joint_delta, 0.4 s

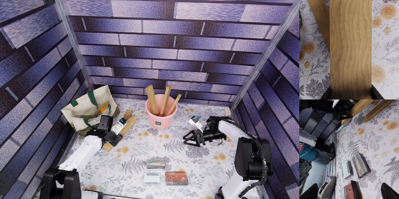R joints -1 99 68 -75 -71 -58, 273 -152 178, -6 95 -31, 68 -19 -71, 84. L joints -9 78 53 -34 6 29, 332 240 116, 49 -17 -85, -58 -79 -18, 48. Camera -115 51 885, 70 -1 -71, -1 -100 1

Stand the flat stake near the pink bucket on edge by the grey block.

R511501526503493532493 L494386438512557690481
